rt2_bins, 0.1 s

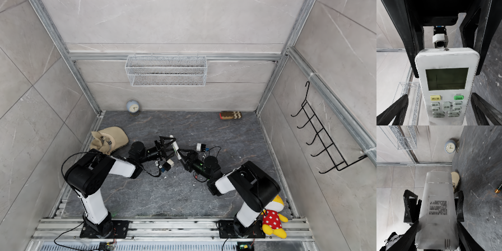R 300 -26 159, 59 81 -3, -3 -2 -100, 53. L 347 8 165, 42 -91 -2, -2 1 -100, 93. Camera -127 -60 893, 64 -1 -77, 0 -100 1

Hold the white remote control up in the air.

0 128 128 128 128 128 128 146 128 128 128 128 128 128 7
